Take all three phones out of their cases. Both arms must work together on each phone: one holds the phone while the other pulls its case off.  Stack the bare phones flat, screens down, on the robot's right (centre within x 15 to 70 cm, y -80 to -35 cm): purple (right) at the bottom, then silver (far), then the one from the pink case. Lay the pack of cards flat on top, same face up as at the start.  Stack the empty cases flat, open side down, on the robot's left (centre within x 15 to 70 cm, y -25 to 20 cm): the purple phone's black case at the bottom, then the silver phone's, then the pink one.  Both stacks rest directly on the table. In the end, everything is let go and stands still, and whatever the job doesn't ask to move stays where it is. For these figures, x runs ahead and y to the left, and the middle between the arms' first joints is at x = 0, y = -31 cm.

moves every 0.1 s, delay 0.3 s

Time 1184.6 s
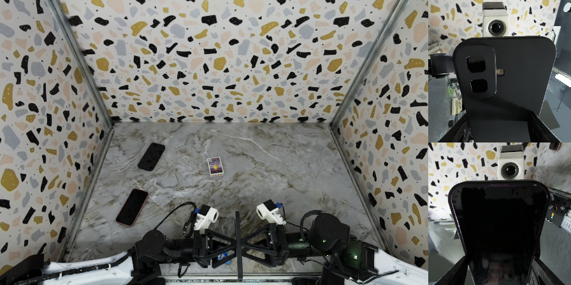C549 R517646295400509499509600498071 L516649295598479499479402499060

R498502499
R498502499
R498502499
R498502499
R498502499
R498502499
R498502499
R498502499
R498502499
R498502499
R497502499
R497502499
R497502499
R497502499
R497502499
R497502499
R497502499
R497502499
R497502499
R497502499
R497502499
R497502499
R497502499
R497502499
R497502499
R497502499 L502500500
R496502499
R496502499
R496502499
R496502499
R496502499
R496502499
R496502499
R496502499
R496502499
R496502499
R496502499
R496502499
R496502499
R496502499
R496502499 L502500500
R496502498 L502500500
R496502499 L502500500
R496502499 L502500499
R496502498 L502500499
R496502498 L502500500
R496502499 L502500500
R496502499 L502500499
R496502498 L502500500
R496503499 L502500499
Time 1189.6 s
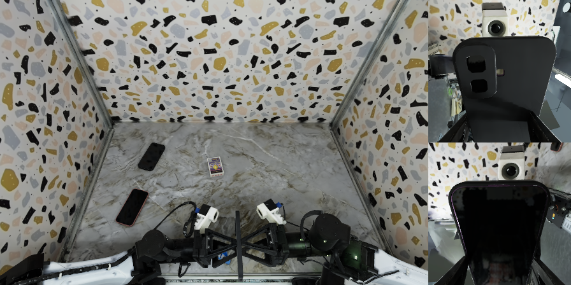C549 R517645296400508499508600499071 L516648295598478499478402499060

R496502499 L502500499
R496502498 L502500500
R496502498 L502500500
R496502498 L502500499
R496503499 L502500499
R496503499 L502501499499501503500
R496503498 L501501500499501505500
R496503498 L501501499499501505500
R495504498 L501503499499501504500
R496506499499498497500 L501505499499501503500
R496507499499499497500 L501505500499501503500
R496507499499498497500 L501505500499501503500
R496507499499499497500 L501505499499501503500
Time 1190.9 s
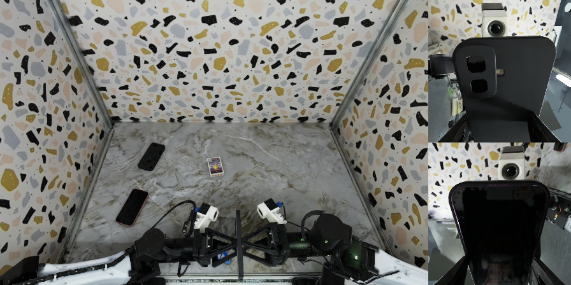C549 R517644295400506499506600499071 L516647295598480499480402499060

R496507499499498497500 L502505499499501503500
R496507499499499497500 L501505499499501503500
R496507499499498497500 L501505500
R496507499499499497500 L501506500
R496507499499498497500 L501506499
